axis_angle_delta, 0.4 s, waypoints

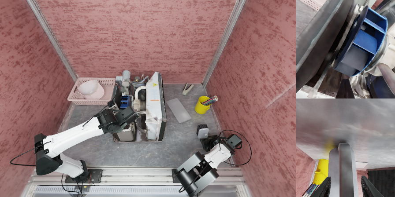R 193 -424 76, 65 6 -75, -23 97 -12, 52. L 258 78 224, 65 7 -76, 40 -87 27, 0. Camera -121 -68 885, 62 0 -79, 0 -100 0

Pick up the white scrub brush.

right position: 0.9 0.0 0.4; rotation: -0.02 -0.90 0.44 2.8
left position: 0.0 0.0 0.0; rotation: 0.95 -0.22 0.21 0.1
